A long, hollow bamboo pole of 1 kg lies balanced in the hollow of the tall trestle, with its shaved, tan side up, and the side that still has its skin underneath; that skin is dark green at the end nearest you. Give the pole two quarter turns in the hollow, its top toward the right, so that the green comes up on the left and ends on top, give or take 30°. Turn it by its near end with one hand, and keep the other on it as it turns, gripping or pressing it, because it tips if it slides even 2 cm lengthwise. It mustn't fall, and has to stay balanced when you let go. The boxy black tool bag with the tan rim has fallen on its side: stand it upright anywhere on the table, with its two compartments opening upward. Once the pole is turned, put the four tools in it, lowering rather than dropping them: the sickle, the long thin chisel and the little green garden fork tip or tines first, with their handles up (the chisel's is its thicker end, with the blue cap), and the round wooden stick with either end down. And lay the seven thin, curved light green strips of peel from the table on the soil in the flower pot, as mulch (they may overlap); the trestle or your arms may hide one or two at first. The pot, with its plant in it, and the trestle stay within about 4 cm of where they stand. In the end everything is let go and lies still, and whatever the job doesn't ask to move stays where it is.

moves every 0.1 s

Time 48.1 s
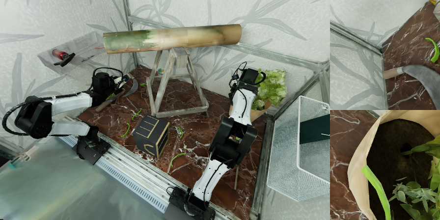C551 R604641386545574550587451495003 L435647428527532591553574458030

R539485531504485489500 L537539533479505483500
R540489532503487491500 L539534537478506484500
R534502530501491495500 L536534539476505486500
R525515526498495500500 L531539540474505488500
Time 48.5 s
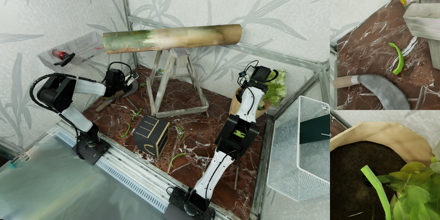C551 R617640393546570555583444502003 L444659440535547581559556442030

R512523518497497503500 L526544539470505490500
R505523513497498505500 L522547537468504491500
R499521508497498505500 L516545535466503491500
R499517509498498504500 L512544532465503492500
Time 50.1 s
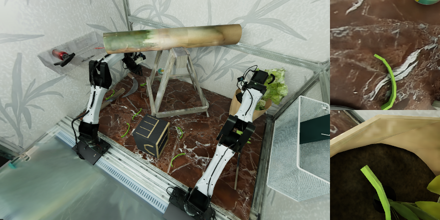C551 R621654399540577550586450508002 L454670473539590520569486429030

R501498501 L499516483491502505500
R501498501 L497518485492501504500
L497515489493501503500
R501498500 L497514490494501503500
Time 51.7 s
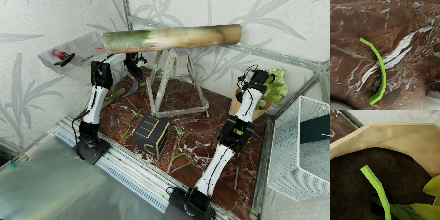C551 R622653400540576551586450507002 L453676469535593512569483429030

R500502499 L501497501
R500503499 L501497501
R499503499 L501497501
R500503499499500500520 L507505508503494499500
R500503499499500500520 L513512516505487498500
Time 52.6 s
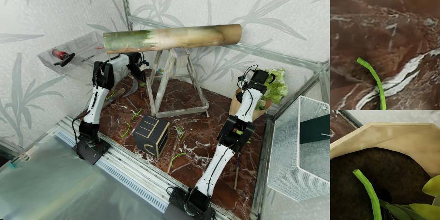C551 R622654400540576551586450507022 L459684471536592518574483435030

R494468497507501495500 L506527506500497501500
R488449494511501493500 L503532501497498502500
R474445490511503496500 L500528499496498503500
R463442490512504498500 L498521500497498503500
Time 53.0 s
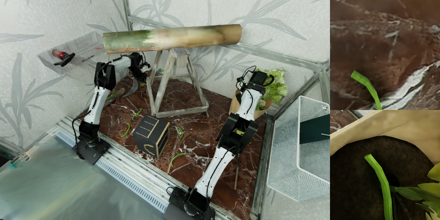C551 R619652396541576551586450506022 L460688472536592518574483435030

R455452492510505502500 L498514501498498502500
R453466491508505504500 L498510501499498502500
R453480489505507507500 L498510501499498502500
R452489486503508509500 L499510501499498502500
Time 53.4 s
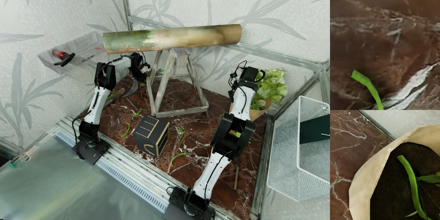C551 R602644393539576552589454500022 L460689472535592517575483436030

R444491481502510511500 L499509501
R435492474500511513500 L500508501
R429493467500512515500 L501503501
R427495463500512516500 L501499502
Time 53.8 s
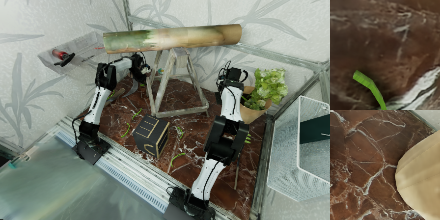C551 R584646388533581548593464496022 L459692472534593516576483437030

R431500459502509518500
R435504457504505520500
R445507459513495521500
R452507465522485522500
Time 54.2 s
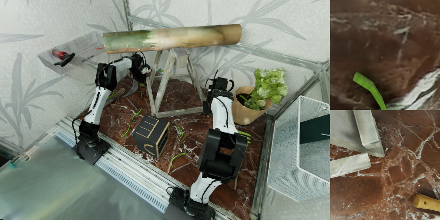C551 R562652370518587546598484493022 L459692472534593517576484437030

R454508468527478517500
R455507472530474512500
R448512475524475507500
R443516476517478504500
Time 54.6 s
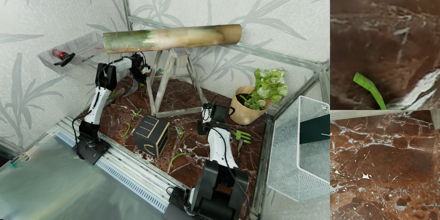C551 R549663354496580560600499508022 L460692472534593517576484437030

R445517485512482502500
R449518491509484501500
R462519498506489501500
R472520502503492501500
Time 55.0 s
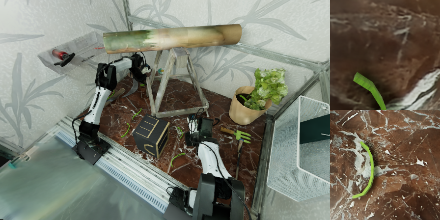C551 R534673348485578560597500524022 L460692472534593517576484437030

R484509505504496501500
R493503506504498501500
R497497505504499500500
R498496504503500500500
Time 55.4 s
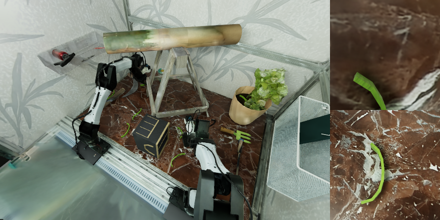C551 R531676349483577561597500526022 L460692472534593517576484437030

R498498502
R498498501
R498499501
hold
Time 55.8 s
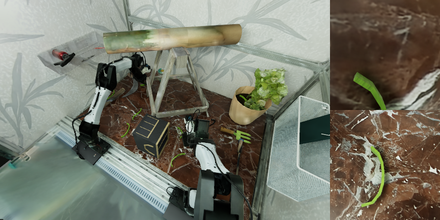C551 R531675349483577562597500526022 L460692472534593517576484437030

hold
hold
hold
R499502510503500500507 L500499499500500500475
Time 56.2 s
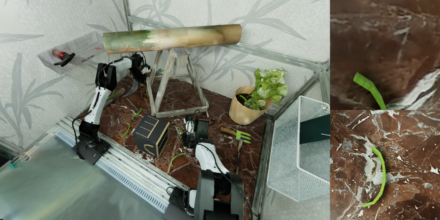C551 R531675350483576562597500526024 L460692472534593517576484437023

R498506519505500500507 L500500499500500500475
R497515527505500500500 L500500499500500500489
R496521530504500500500
R496523528503500500500
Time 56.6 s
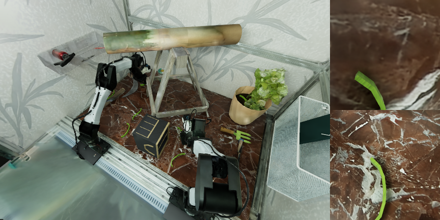C551 R529682355482576563596500527028 L460692472534593517576484437004

R496520526503500500500
R497515524503500499500
R498511523503500499500
R498507520503500500500
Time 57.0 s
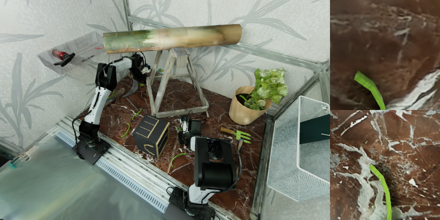C551 R527690360482577562596501528028 L460692472534593517576484437004

R499507515501500500500
R500504510
R500503506
R501502504
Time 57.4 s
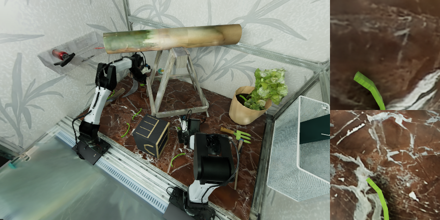C551 R527691362481576563596501528028 L460692472534592517576484437004

R501501504
R501501504
R501501503
R501501503
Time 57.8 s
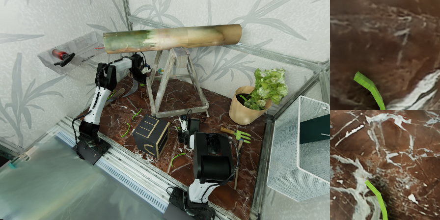C551 R527691362482576562596501528028 L460692472534592517576484437004

hold
hold
hold
hold
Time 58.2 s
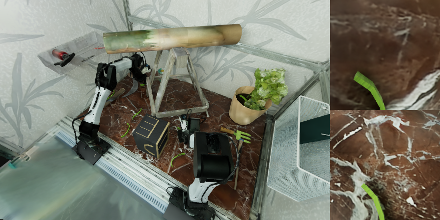C551 R527691363482576563596500528028 L460692472534592517576484437004

hold
R500501499500500500477
R500500499500500500477
R500500499500500500489
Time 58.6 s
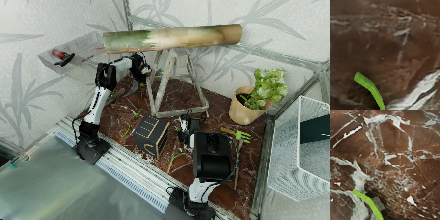C551 R527691363482576562596500528005 L460692472534592517576484437004

hold
hold
hold
R500500500500500500506
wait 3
R502493495497500499500 L499489502500500499500
R503486490494500498500 L497478504
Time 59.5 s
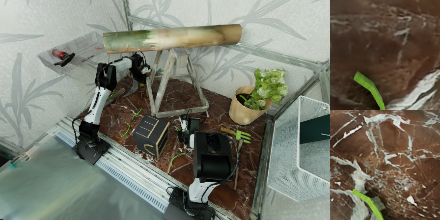C551 R527691362482577561596501527005 L459691472533593516576484437004

R515471488494500494500 L497463525511498492500
R526457489496500489500 L499450549523497485500
R546450492499500482500 L496449558533497481500
R561452491499501476500 L491442563540496478500
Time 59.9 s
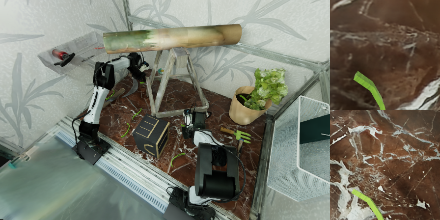C551 R533680362488579561596494526005 L459688476539589523576483437004

R570458493496502475500 L489439547541497479500
R571461496494502476500 L493436535541499479500
R568458507494501479500 L498439510535499482500
R564457515493501482500 L501440494530499485500
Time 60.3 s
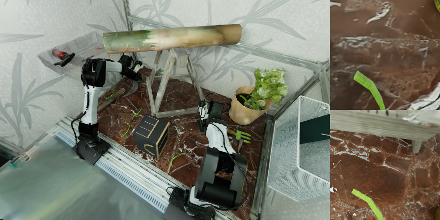C551 R559662365513578561593470519005 L452684476549575545577487437004

R560460523493500484500 L503446479523496489500
R558463526493500485500 L504451471518492492500
R559465527494499484500 L500461465513484497500
R561464529496498483500 L498471459509478501500
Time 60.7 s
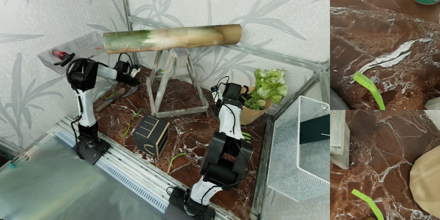C551 R576649376524576560589458518005 L451680460549571551579488441004

R561467527496497481500 L488479459507469504500
R561468525497496480500 L479484462507462506500
R554475521497497482500 L471485463508458506500
R549480519497497484500 L467485463509455505500
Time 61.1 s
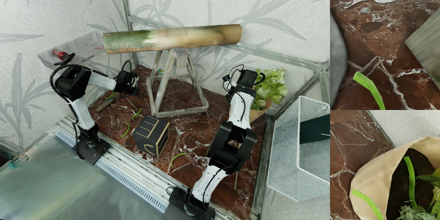C551 R597637387538569561578440519005 L448681436524577560594497466004

R544486517496498487500 L464483459509455502500
R542490518495498489500 L462483455509455500500
R539502519494498493500 L463484449506457496500
R535513520492499497500 L464486443503459492500
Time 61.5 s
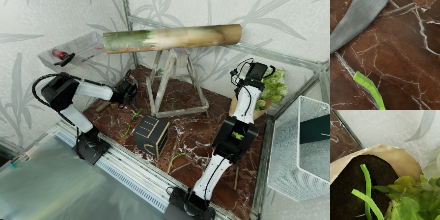C551 R611632396545565561571432520005 L441679416500576565600500500004

R525526515492499501500 L468490438497462488500
R515535510491500504500 L470495434491465485500
R507537502491500505500 L473499438487468485500
R505531502492500504500 L475503440484471486500
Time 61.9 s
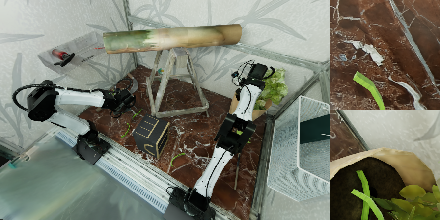C551 R616642400543571556573436525005 L435678395494582557595488527004

R505527501493500504500 L480508448483474487500
R505526501494500504500 L484512454484478488500
R506524501495500503500 L489517466487482490500
R506522501496500503500 L495520474490485492500
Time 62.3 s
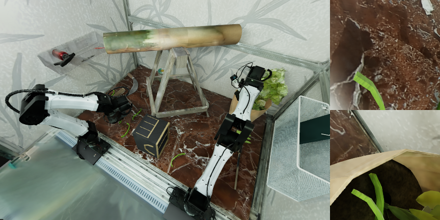C551 R616648401541575552575440528005 L431683380494591542587484547004

R506515500497500502500 L499520485494490493500
R505509499 L503520493498494494500
R503505498 L502517498500496497500
R503503499 L501514501501498499500
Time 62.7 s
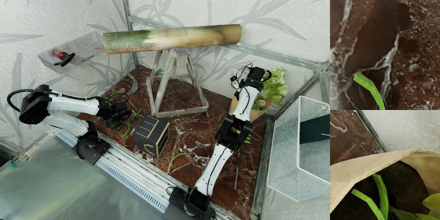C551 R617650402540576551575441529005 L428690375493593536584486553004

R503504499 L504506504
R503505499 L505501505502499498500
R502506498 L507497506503499498500
R502506499 L507497506503499498500
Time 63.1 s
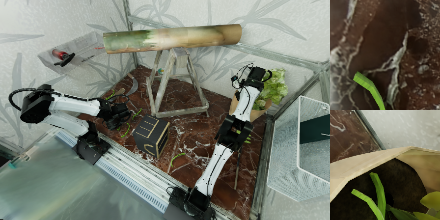C551 R618650401540576551575441528005 L427692375492593535584487553004

R501505500 L507497506503499498500
R499504500 L506497506502499498500
R499499501 L506497506502499498500
R499496501 L505497505
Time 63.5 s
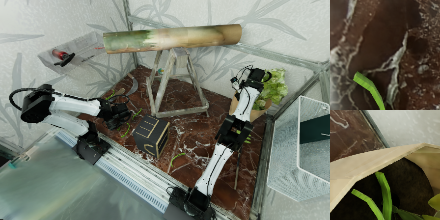C551 R618652401540577550576442529005 L427692375492593535584487553004

R499496501 L506497505
R499496501 L505497504
R499496501 L505497504
R499496501 L504497503
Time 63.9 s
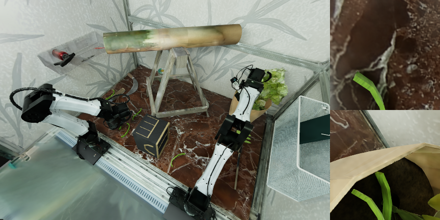C551 R618652401540577550576442529005 L430692376495593537583484553004

R499496501 L500498501
R499496501 L497499499
R500496500 L495500499
R500496500 L495500499
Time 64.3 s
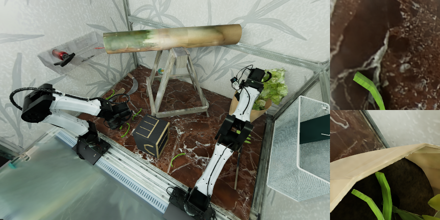C551 R618652401540577550576442529005 L430691376496593537583483553004

R500496500 L496500499
R500496501 L497500499
R500496500 L498500500
R500496500
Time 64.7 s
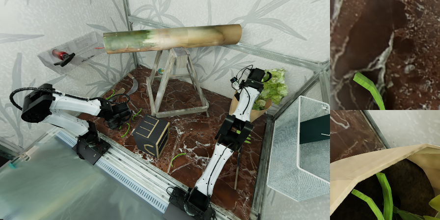C551 R618653401539577550576442530005 L429691376494593537583484553004

R500496500
R500494500
R500494500
R500494500
R500494500501500499514 L500500500500500500519
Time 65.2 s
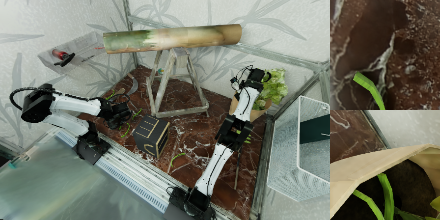C551 R618653401539577550576442530007 L429691376494593537583484553007

R500495500501500499514 L500500500500500500519
R501497500501500499510 L499500499500501500511
R501500501 L498500499500501501500
R500489500503500498500 L495490499499501503500
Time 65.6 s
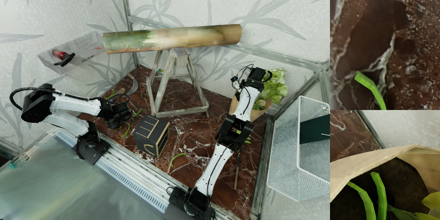C551 R618650401540576551575441529018 L429691376493593537583485553022

R500477500506500495500 L492480499498501506500
R491465493506498493500 L492468510500500507500
R483454488507496492500 L490462520502499508500
R471464481501492494500 L485470537503496510500
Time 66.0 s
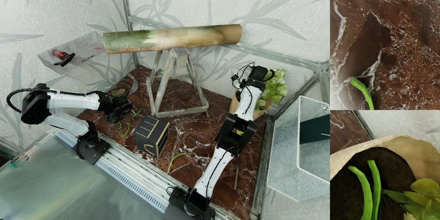C551 R615642396542572555572437528018 L429681381489592538582486556022

R461479479496488496500 L483480550504495511500
R454501478490485499500 L477494556503494513500
R452517478485483502500 L477500557502495512500
R447526473481481504500 L477501557501495510500
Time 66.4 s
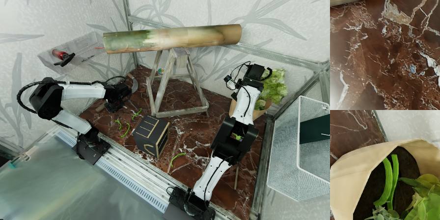C551 R601637389536575555566437542018 L420679398473589536574496567022

R441529466478478505500 L477499558500495509500
R433530456476475506500 L478496558499496508500
R429528450475472507500 L478495557498496507500
R429527447476471507500 L479493556497497506500
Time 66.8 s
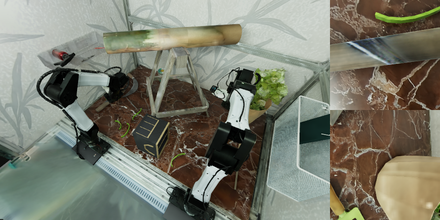C551 R582642376521586547554450567018 L411678417463588530567503574022

R430529444477470507500 L479493554496496506500
R432531443480469507500 L480496550495497506500
R433531442482469506500 L481499544494497507500
R434532444487468505500 L486504535494497506500
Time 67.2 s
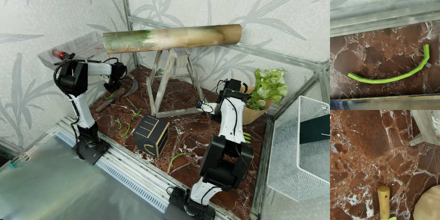C551 R562648359506593536533464587018 L405676435457587525561507579022

R434533445490467505500 L491506529496498505500
R433533445490465506500 L495506515497499503500
R433531447491464506500 L497504504497500502500
R435529447489464506500 L498503498497501502500
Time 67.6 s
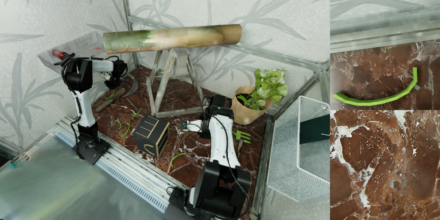C551 R542656341491595530502470595018 L403677441454586522559510580022

R437528444487465506500 L499503499
R446527449487469506500 L500503500
R452529451486472505500 L500503500
R465532460487481504500 L500503500
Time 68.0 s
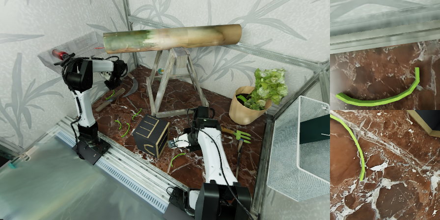C551 R525663329480596520472475592018 L403677441454586522559512580022

R475534468487487503500 L500502500
R487525479490494502500
R493515487493497502500
R495508492494498502500
